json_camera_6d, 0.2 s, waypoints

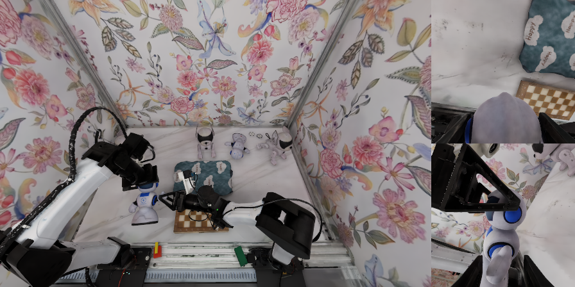R -195 207 612, -98 -12 14, 12 20 97, 49. L -273 157 633, 5 53 85, 96 -27 11, 77. Camera 796, 0 -64 -77
{"right": {"position": [-0.195, 0.207, 0.612], "rotation": [0.145, -0.973, 0.179, 0.117, 0.197, 0.973], "gripper": 0.049}, "left": {"position": [-0.273, 0.157, 0.633], "rotation": [-0.291, -0.804, 0.519, 0.955, -0.273, 0.112], "gripper": 0.077}}

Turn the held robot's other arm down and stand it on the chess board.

{"right": {"position": [-0.197, 0.206, 0.609], "rotation": [0.150, -0.976, 0.159, 0.117, 0.178, 0.977], "gripper": 0.048}, "left": {"position": [-0.273, 0.157, 0.633], "rotation": [-0.291, -0.804, 0.519, 0.955, -0.274, 0.112], "gripper": 0.036}}
